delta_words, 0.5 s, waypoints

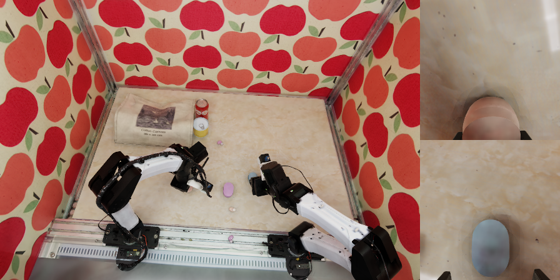R 216 907 392, -20 79 58, 97 7 24, 63. L -82 946 386, -1 100 0, -38 -1 -93, 41. Camera 974, 2 84 54, 100 -2 0

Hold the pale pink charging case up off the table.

R left 52 up 47 near 28 tipaway 5 ccw 25 tipleft 13 open 17 L right 6 up 42 near 10 tipnear 2 ccw 19 tipright 1 close 7
